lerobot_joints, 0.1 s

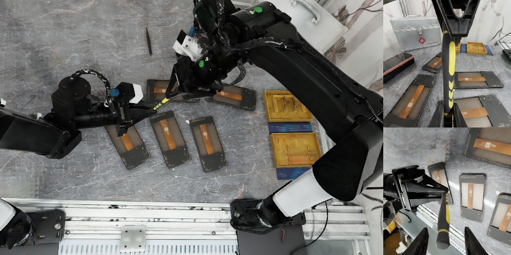R joints 28 99 88 -69 -31 19, 264 -59 180, -13 51 -85, 17 -83 -53, 43. L joints -31 103 27 60 45 12, 262 2 101, 19 -96 -20, -98 -20 0, 12. Camera -8 10 707, 34 -17 -93, -6 -99 15
{"right_j1.pos": 28.3, "right_j2.pos": 98.7, "right_j3.pos": 87.7, "right_j4.pos": -69.1, "right_j5.pos": -30.7, "right_j6.pos": 19.4, "right_grip.pos": 46, "left_j1.pos": -31.0, "left_j2.pos": 103.2, "left_j3.pos": 27.2, "left_j4.pos": 60.0, "left_j5.pos": 45.0, "left_j6.pos": 12.1, "left_grip.pos": 13}

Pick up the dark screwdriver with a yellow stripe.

{"right_j1.pos": 30.4, "right_j2.pos": 99.1, "right_j3.pos": 83.9, "right_j4.pos": -61.8, "right_j5.pos": -30.0, "right_j6.pos": 23.4, "right_grip.pos": 45, "left_j1.pos": -31.0, "left_j2.pos": 103.2, "left_j3.pos": 27.2, "left_j4.pos": 60.0, "left_j5.pos": 45.0, "left_j6.pos": 12.1, "left_grip.pos": 0}
